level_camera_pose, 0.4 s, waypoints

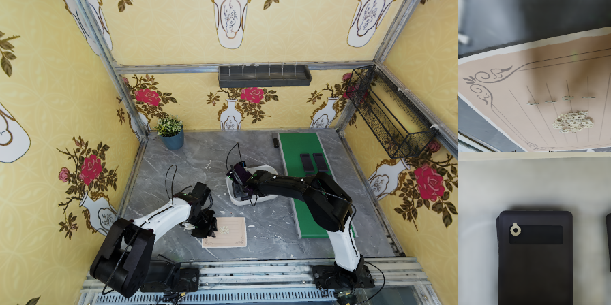R 57 831 473, -6 88 47, 98 -3 17, 69. L -74 822 274, 40 91 -11, 26 1 97, 19. Camera 871, -1 77 64, 100 2 0
R514708368494588547598497517069 L481706318540591489526501597019

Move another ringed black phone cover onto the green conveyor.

R514711370492588548598499518070 L481706318540591488526501597020
